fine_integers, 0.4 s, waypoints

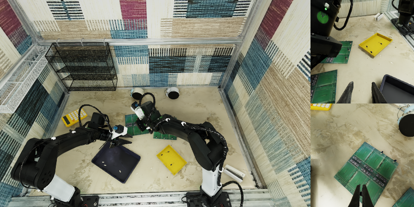R 387 23 110, 51 53 -68, 71 -70 -1, 4. L 267 65 118, -3 -92 -39, -100 6 -8, 28. Camera -127 -61 884, 63 -1 -77, -3 -100 -1
38734,2342,10981,-24184,-10032,-10476,374,26689,6538,11785,14159,-15851,10259,2819

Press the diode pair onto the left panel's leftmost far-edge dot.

49528,8538,8419,-26203,-5561,-12330,0,23027,13333,10190,17073,-19458,7297,1600
